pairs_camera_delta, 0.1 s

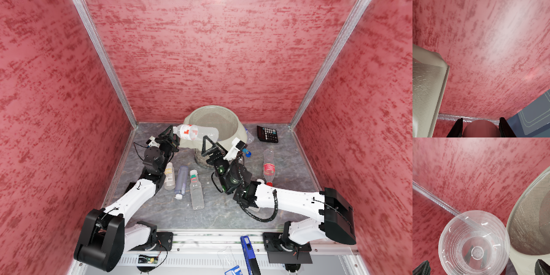R 22 19 653, -33 -82 47, 48 28 83, 89. L -149 -35 754, 22 -84 50, -37 -55 -75, 30. Camera 882, 1 -64 -77

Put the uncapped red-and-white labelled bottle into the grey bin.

R: position x=-14 y=-24 z=+11 rotation rx=+0.1 ry=-0.5 rz=-1.4 grip=+1 | L: position x=+0 y=+0 z=+0 rotation rx=+0.1 ry=-0.1 rz=+0.1 grip=-30
